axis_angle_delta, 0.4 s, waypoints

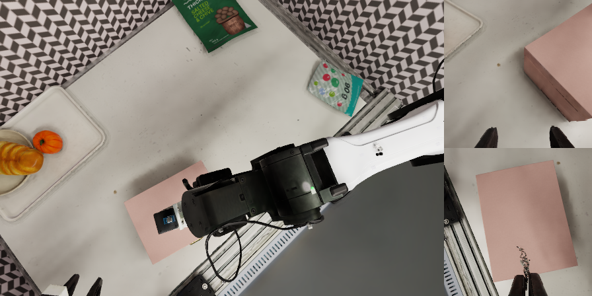R 163 59 260, 21 46 -86, 91 -41 1, 2. L 208 346 196, 50 -60 -62, -76 -64 0, 43. Camera 155 17 752, 13 -13 -98, -67 -74 1

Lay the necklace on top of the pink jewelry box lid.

right position: 2.4 4.9 -2.8; rotation: 0.90 -0.44 0.00 2.1; gripper: 0.0
left rotation: -0.13 0.14 0.98 0.1; gripper: 4.4
